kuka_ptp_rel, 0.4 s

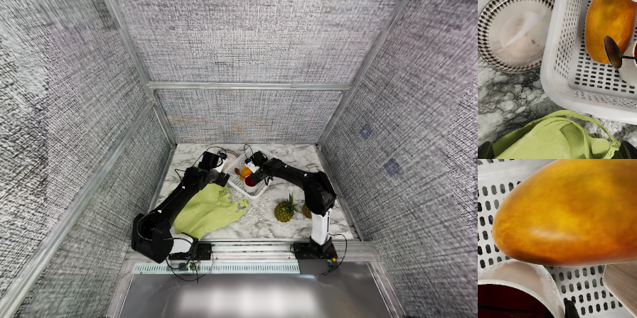R joints 35 115 88 -40 1 -6, 384 -32 80, 33 20 -92, 64 -76 6, 7. L joints -21 77 65 -41 0 9, 331 174 194, 56 -22 -80, -48 -87 -10, 92. Camera -132 79 882, 64 -1 -77, -1 -100 1

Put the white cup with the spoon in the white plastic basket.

R: PTP_REL {A1 -0.03, A2 0.07, A3 -0.07, A4 0.16, A5 -0.08, A6 0.07}
R: GRIP(33.8)
L: GRIP(92.8)
